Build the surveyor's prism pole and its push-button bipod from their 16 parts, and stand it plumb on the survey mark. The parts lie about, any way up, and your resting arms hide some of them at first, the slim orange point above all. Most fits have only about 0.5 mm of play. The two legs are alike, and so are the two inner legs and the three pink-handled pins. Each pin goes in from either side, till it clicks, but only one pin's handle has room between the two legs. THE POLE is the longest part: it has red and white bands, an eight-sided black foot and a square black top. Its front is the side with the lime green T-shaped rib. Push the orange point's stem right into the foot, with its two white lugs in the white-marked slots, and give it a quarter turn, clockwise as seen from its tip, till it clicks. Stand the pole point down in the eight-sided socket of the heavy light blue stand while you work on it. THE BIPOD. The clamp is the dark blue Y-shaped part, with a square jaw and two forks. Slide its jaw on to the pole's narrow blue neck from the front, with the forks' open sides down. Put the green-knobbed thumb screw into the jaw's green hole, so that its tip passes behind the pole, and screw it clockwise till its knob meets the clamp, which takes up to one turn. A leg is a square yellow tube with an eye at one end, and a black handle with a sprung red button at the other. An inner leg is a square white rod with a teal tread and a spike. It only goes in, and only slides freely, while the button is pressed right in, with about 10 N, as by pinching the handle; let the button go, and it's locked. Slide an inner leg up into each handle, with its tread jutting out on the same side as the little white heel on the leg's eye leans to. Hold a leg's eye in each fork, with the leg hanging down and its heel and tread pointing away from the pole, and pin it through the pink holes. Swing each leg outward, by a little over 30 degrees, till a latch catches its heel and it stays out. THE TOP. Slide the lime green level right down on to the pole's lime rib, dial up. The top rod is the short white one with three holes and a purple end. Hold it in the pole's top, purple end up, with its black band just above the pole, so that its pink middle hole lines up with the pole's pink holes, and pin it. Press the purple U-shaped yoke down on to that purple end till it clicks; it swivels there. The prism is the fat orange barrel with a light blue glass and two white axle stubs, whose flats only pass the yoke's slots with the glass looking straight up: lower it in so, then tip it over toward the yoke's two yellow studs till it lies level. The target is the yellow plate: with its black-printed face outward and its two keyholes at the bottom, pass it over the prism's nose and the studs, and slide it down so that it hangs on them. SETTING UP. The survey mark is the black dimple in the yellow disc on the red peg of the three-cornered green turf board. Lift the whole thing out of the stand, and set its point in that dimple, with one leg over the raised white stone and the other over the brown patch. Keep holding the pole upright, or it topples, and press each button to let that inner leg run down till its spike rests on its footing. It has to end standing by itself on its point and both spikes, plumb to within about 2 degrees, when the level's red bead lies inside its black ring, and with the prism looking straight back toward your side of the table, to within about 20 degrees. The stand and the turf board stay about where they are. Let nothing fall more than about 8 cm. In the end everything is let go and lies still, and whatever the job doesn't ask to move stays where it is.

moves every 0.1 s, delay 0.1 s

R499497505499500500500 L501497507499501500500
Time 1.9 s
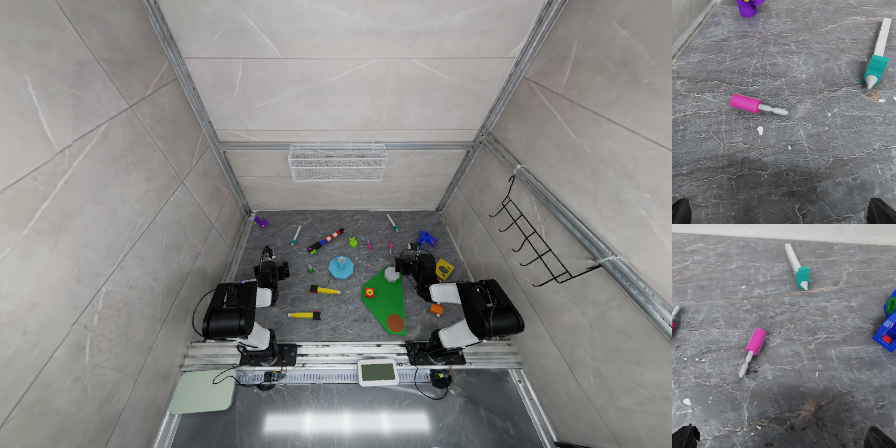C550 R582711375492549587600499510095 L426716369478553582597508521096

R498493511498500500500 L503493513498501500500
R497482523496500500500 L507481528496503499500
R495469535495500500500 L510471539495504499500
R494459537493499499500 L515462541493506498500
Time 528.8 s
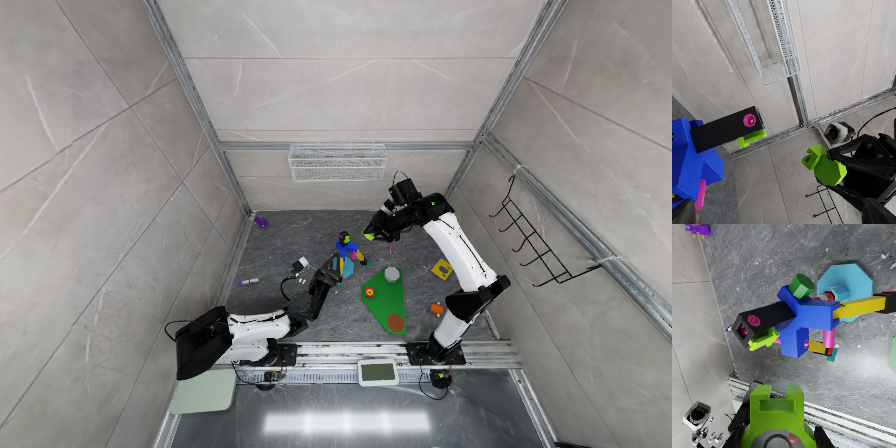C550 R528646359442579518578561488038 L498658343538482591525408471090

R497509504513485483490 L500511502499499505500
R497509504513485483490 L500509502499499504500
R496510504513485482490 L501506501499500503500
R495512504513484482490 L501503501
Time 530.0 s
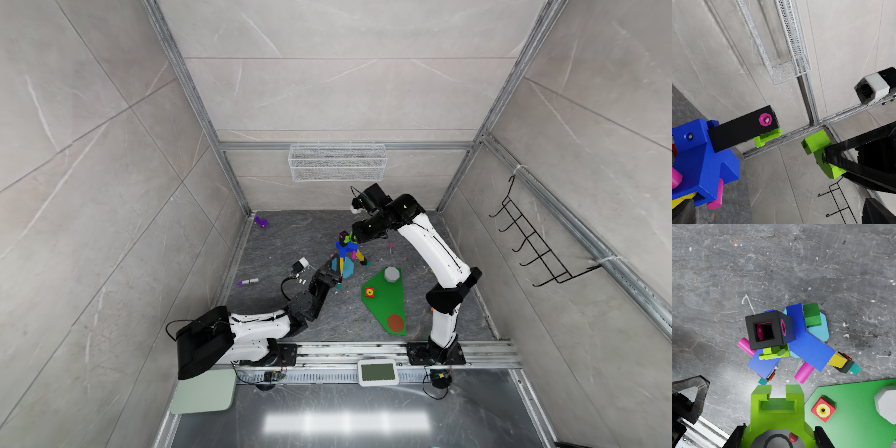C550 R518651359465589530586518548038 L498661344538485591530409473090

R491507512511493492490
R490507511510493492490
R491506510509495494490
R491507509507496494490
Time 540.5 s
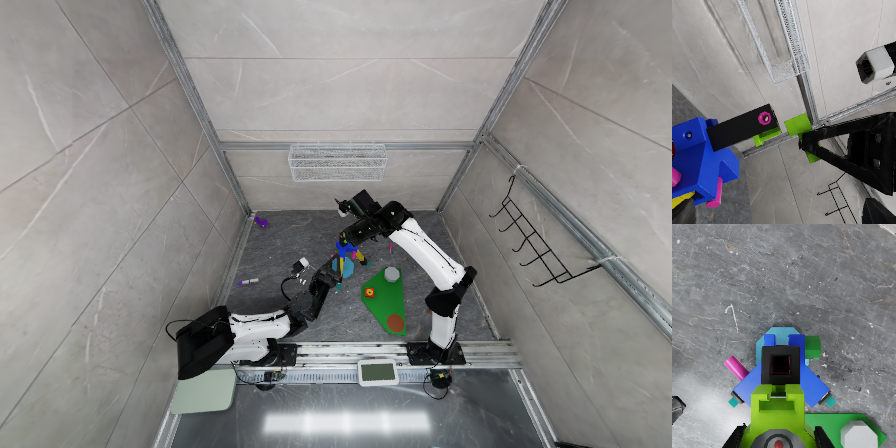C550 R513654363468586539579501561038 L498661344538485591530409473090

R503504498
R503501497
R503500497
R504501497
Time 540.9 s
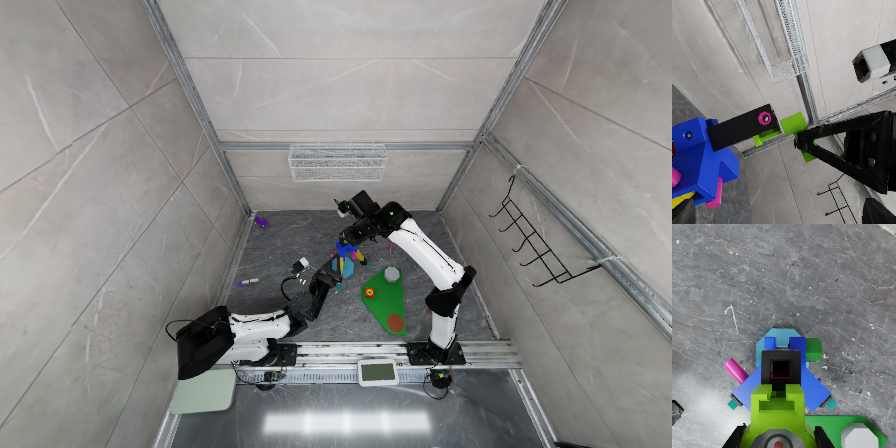C550 R513655363469587539579501561038 L498661344538485591530409473090

R504500497
R504498497
R504498497
R503498497
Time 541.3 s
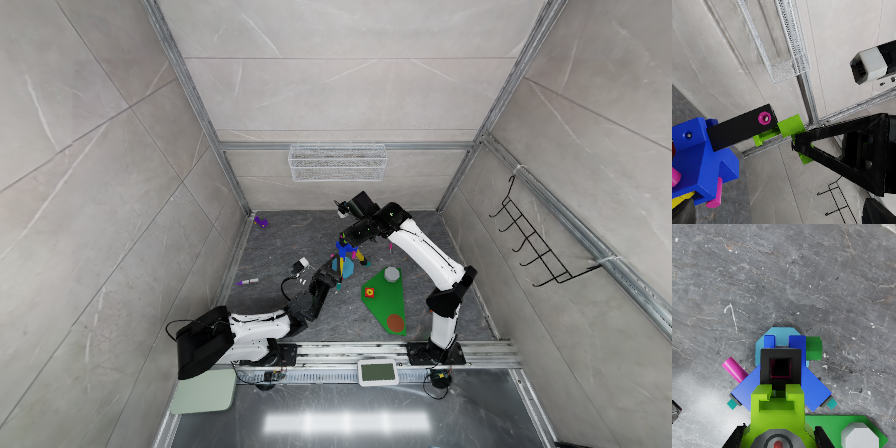C550 R513656362469587539579501561038 L498661344538485591530409473090

R502498498
R502498498
R502499499
R502499499
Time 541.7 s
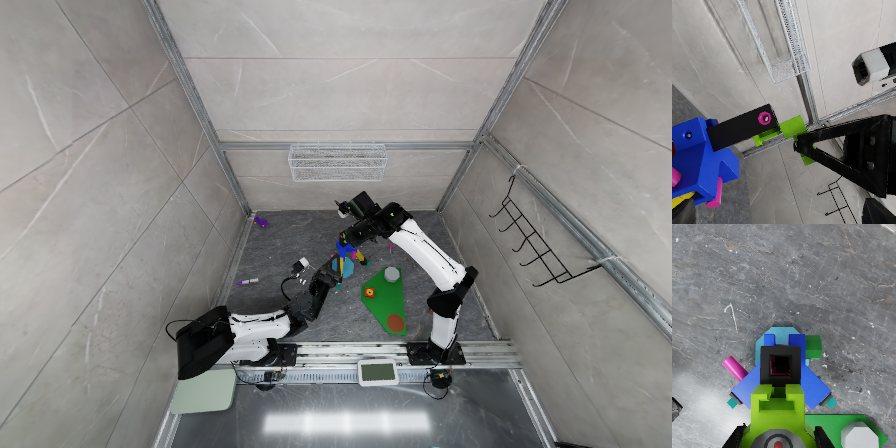C550 R513655362469587539579501561038 L498661344538485591530409473090

hold
hold
hold
hold
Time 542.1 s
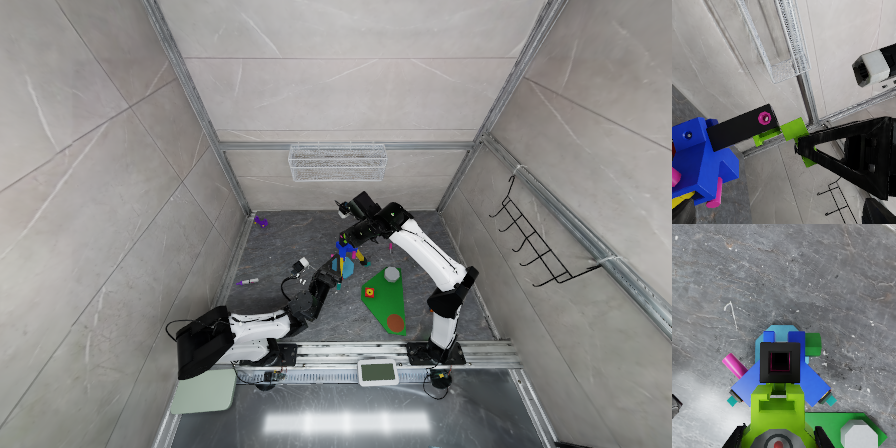C550 R514655362469587539579501561038 L498661344538485591530409473090

hold
hold
R501499500
hold
R502499499
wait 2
R500503500
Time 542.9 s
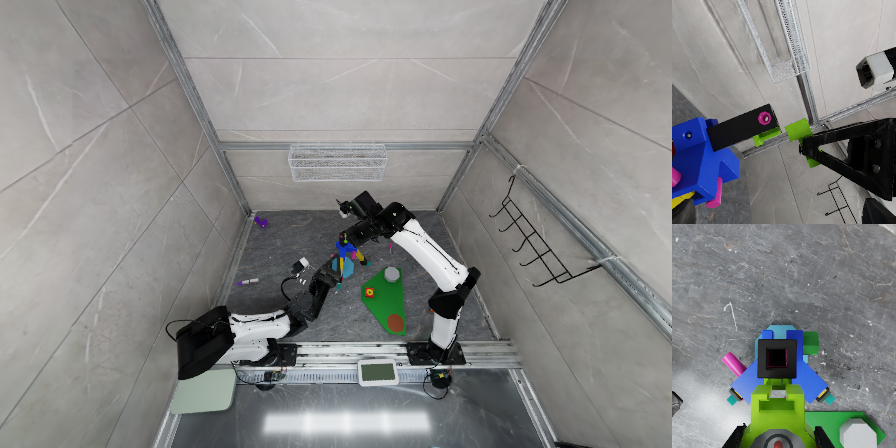C550 R514654362469586539579501561038 L498661344538485591530409473090

R500504500
R499503501
hold
hold
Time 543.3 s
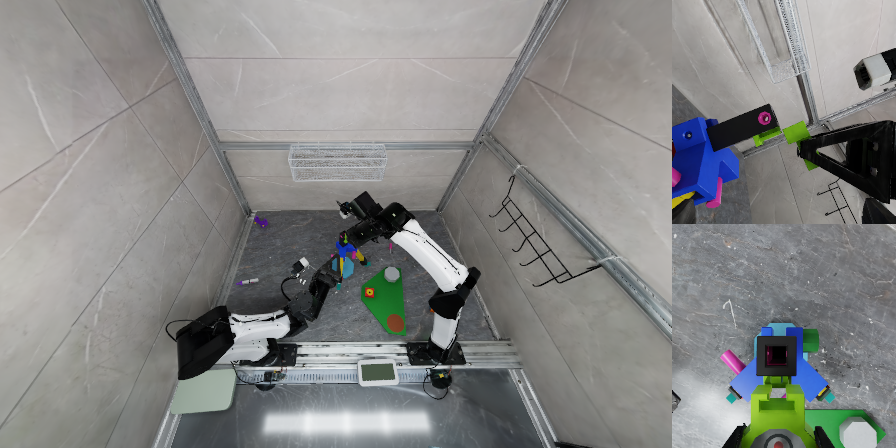C550 R515655361469587539579501561038 L498661344538485591530409473090

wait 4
R498500501
R498500502
R498500502
R498500501
R498500501
R499500501
hold
hold
hold
R499501501
R499502501
R499502501
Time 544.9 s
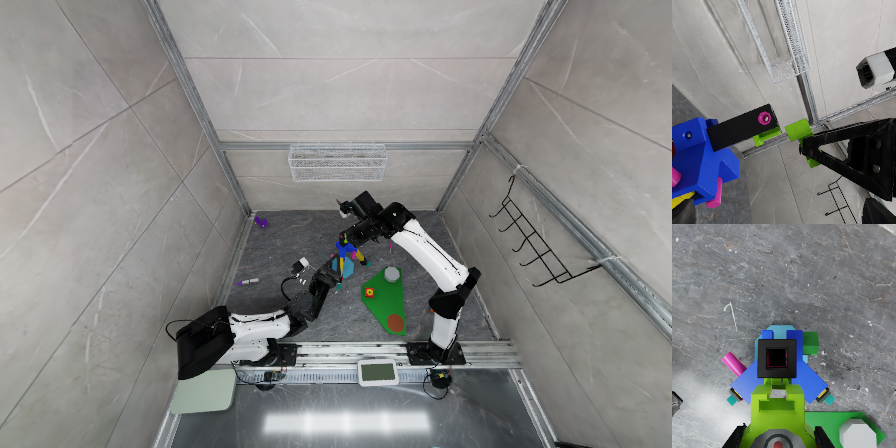C550 R514654362469586539579501561038 L498661344538485591530409473090

R500503500
R500503500
hold
hold
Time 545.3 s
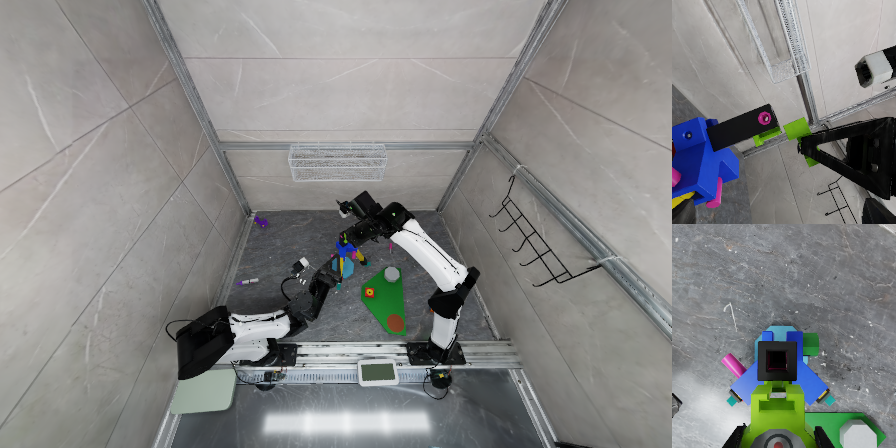C550 R514654362469586539579501561038 L498661344538485591530409473090

hold
R500502500
R499503500
R499504500
R499505500
R499506500
R500506500
R500506499
R500506499
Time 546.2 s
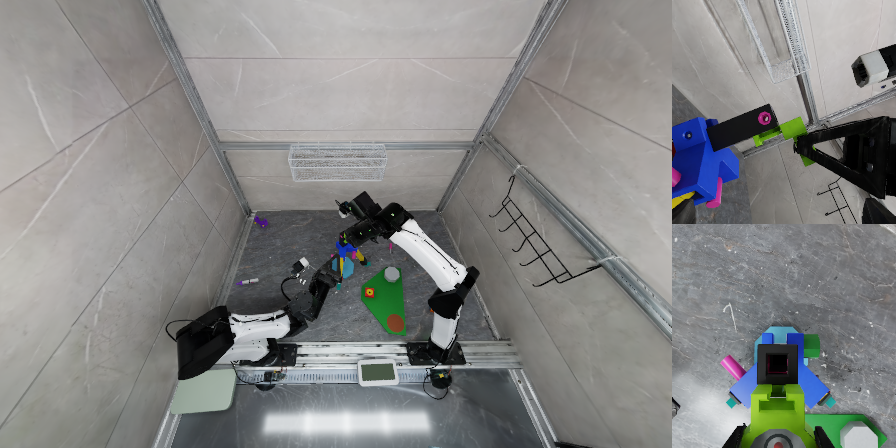C550 R513656363469586540579501561038 L498661344538485591530409473090

R501506498
R500500500500500500490
R500500500
hold
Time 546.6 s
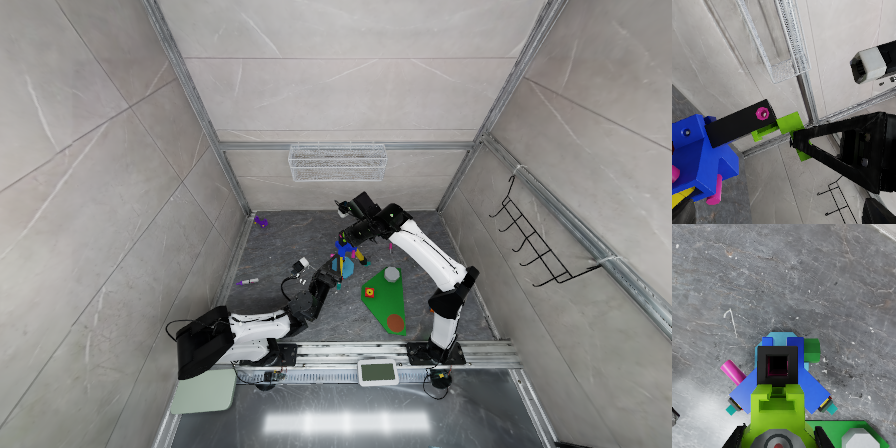C550 R513656363468585541579501561038 L498661344538485591530409473090

hold
hold
hold
R501498499
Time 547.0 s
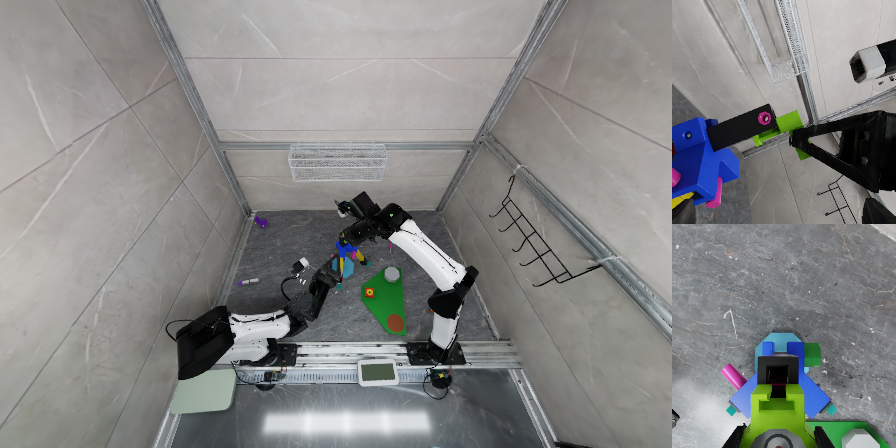C550 R512656364468585541579501561038 L498661344538485591530409473090

R501496499
R502496499
R502498498
R502501498
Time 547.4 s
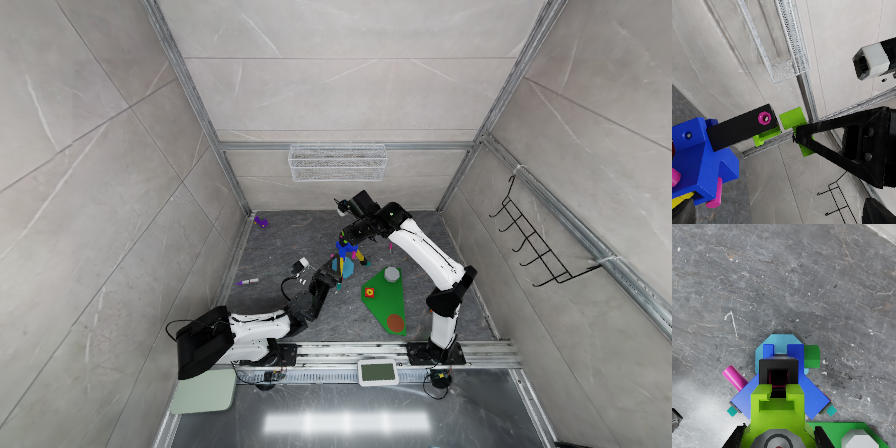C550 R512655364467585541579501561038 L498661344538485591530409473090

R502501498
R502500498
R501500499
R501500499
hold
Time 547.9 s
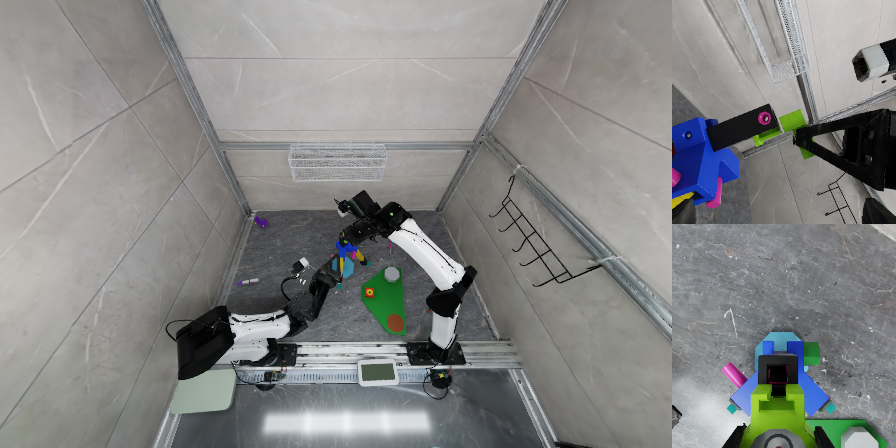C550 R513655364468586540579501561038 L498661344538485591530409473090

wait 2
R501500499
R502500498499500499490
R503500496
R503500495
R503500495499499499490
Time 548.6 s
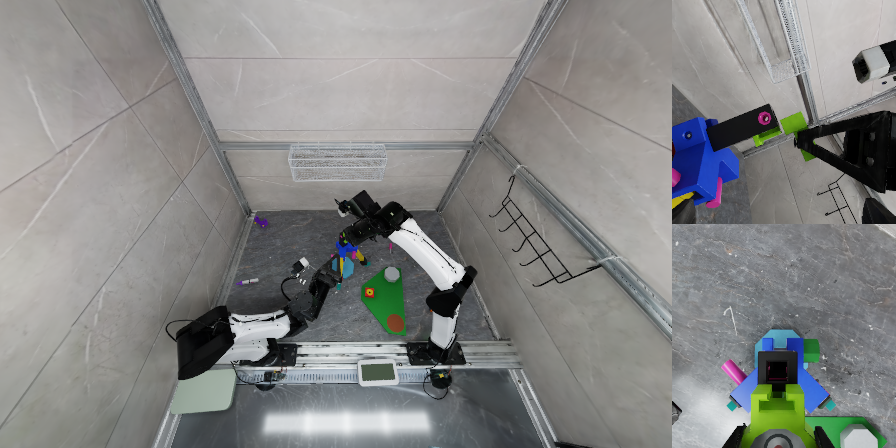C550 R513655363469586540579501561038 L498661344538485591530409473090

R503500495
R503500495
R503500496
R503499496
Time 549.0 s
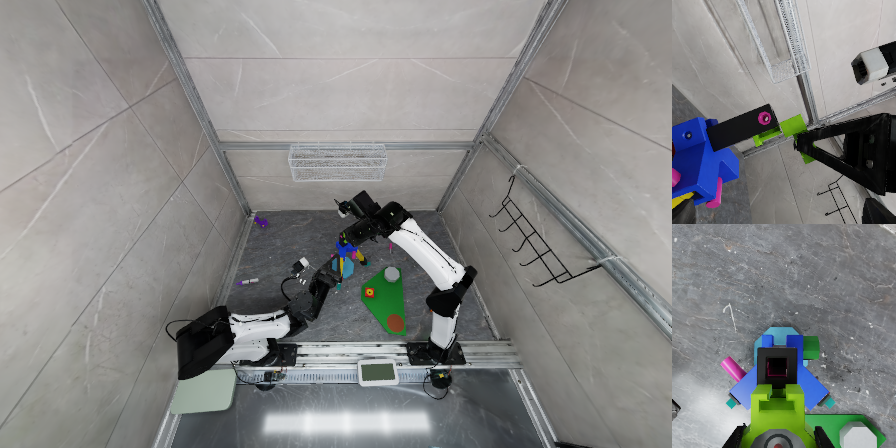C550 R513655363469587539579500561038 L498661344538485591530409473090

R503499496
R502499496
R502499496
R502499496
R502498497
R502498497
R501498498
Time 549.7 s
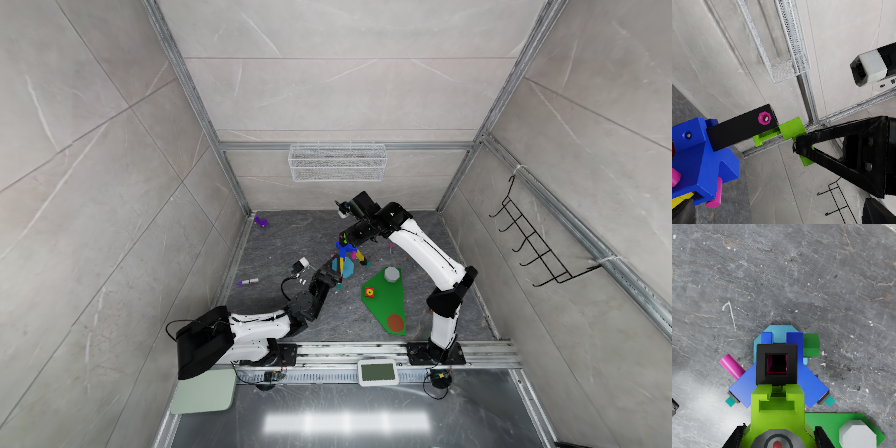C550 R514656362470587539579500561038 L498661344538485591530409473090

R500498499
R500497500
R499498500
R499498500
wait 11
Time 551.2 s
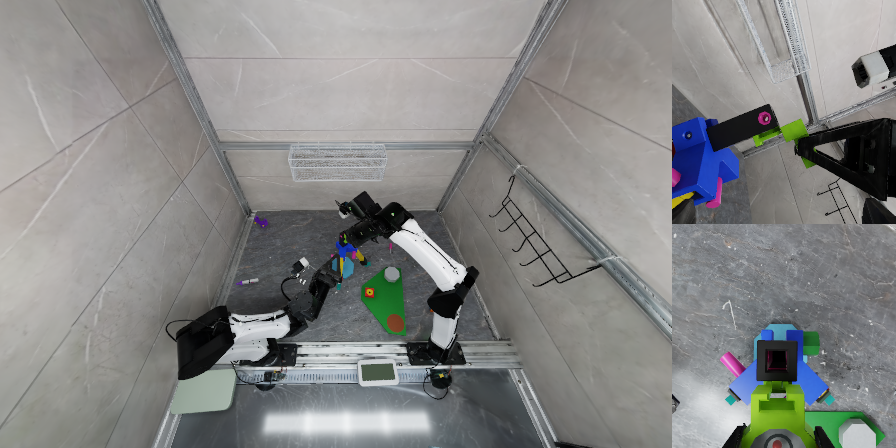C550 R514655362469587539579500562038 L498661344538485591530409473090

hold
hold
hold
R500500500
R499499499
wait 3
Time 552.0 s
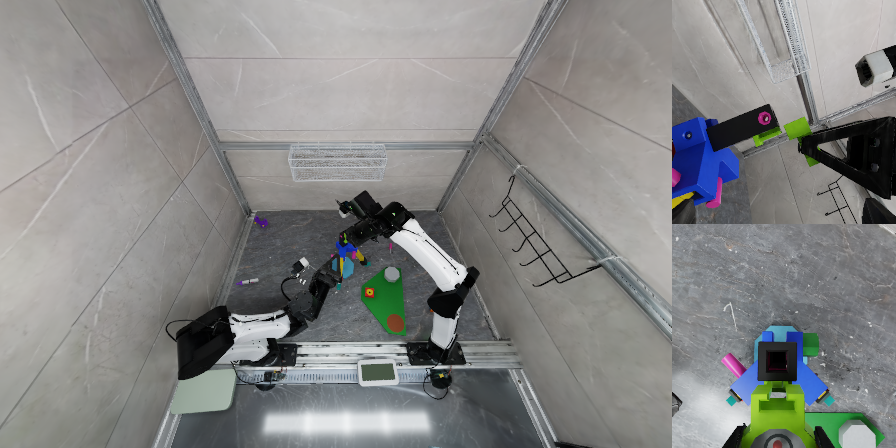C550 R514654362469587539579500562038 L498661344538485591530409473090

R501502500
R500502500
R500502501
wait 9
R500501500
hold
R500503500
R499504500
R499505500499499499490
R500506500
R500507500
R499508499
R499509499
R499509500
R499507501
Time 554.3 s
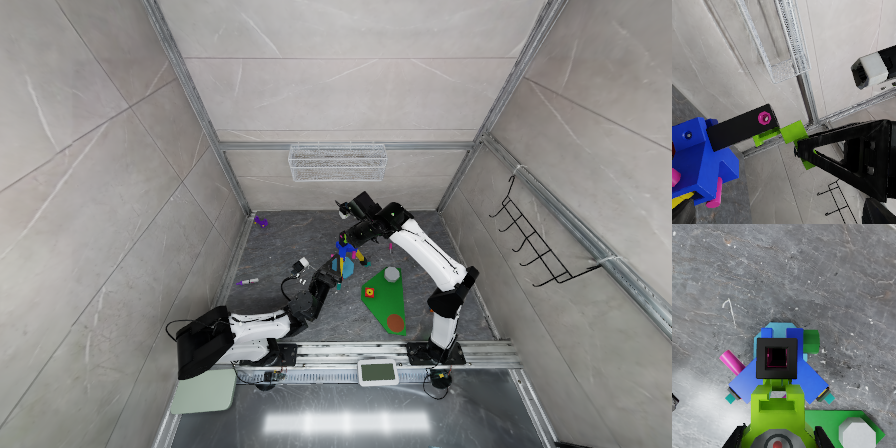C550 R514656362470587538579500562038 L498661344538485591530409473091

R500506499
R500504498
R501502498
R501501498
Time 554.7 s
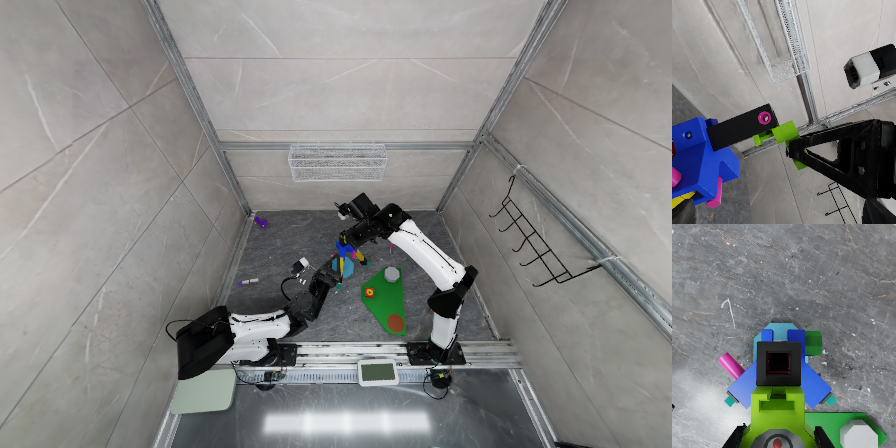C550 R514658362470588538579500562038 L498661344538485591530409473091

R501501498
R501500498
hold
hold
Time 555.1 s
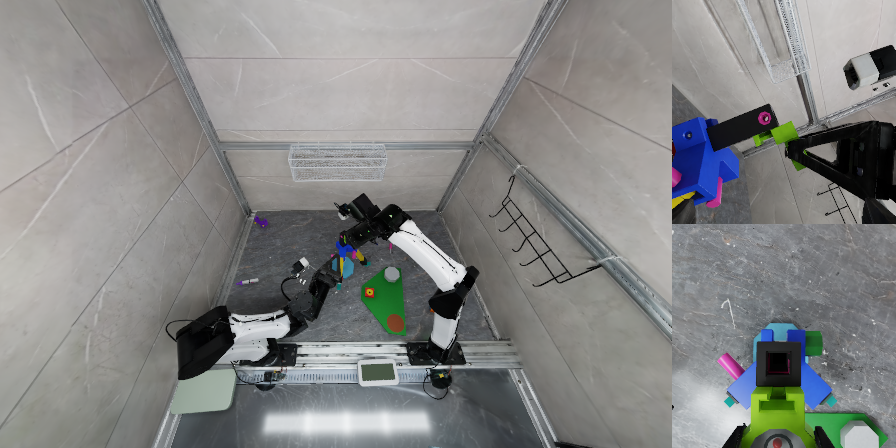C550 R514658362470587538579500562038 L498661344538485591530409473091

hold
hold
R501501499
R501501499
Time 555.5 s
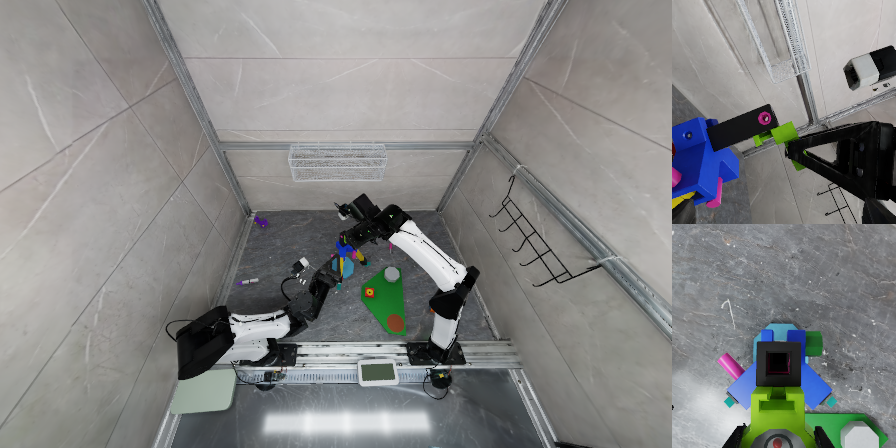C550 R514658362469587538579500562038 L498661344538485591530409473091

R502503498
R502505497498499499490
R502507497
R502509497497499498490
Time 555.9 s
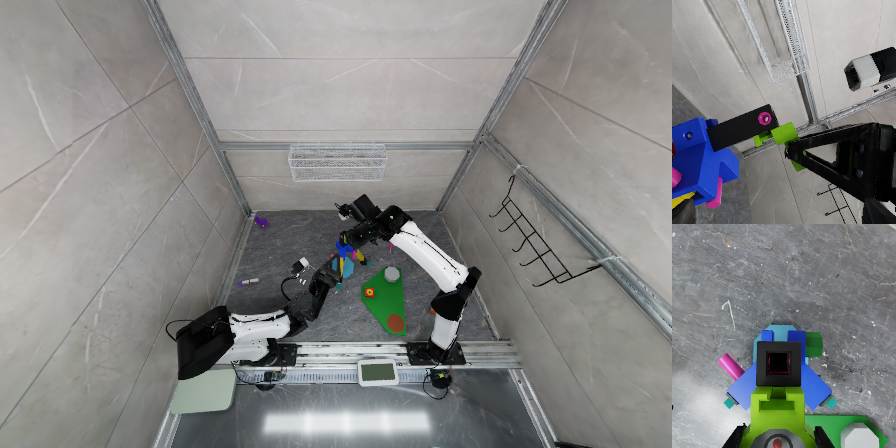C550 R514658362469587539579500562038 L498661344538485591530409473091

R501512496497499498490
R501513496497499498490
R502515496497499498490
R502517496496499497490
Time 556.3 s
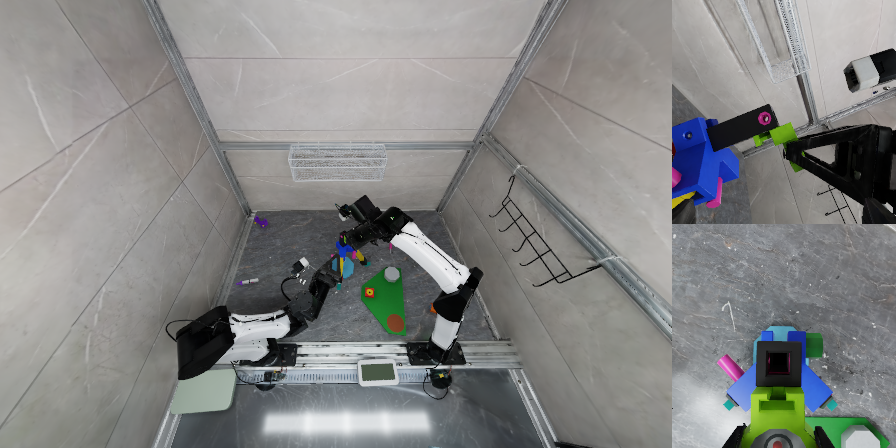C550 R514659362468586540578500562038 L498661344538485591530409473091

R502517496496499497490
R502517496495499497490
R502516496495499497490
R503515495495499496490
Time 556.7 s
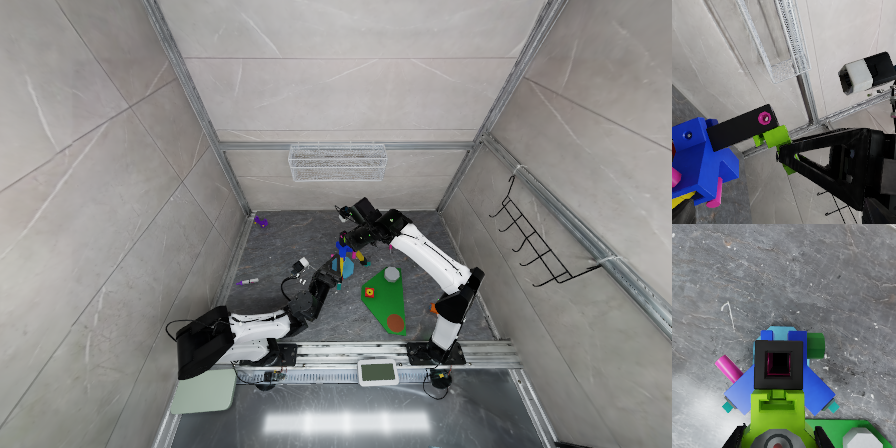C550 R514660362468586540578501562038 L498661344538485591530409473091

R503514495496499496490
R503513496496499496490
R503512496496499496490
R503512496496499496490
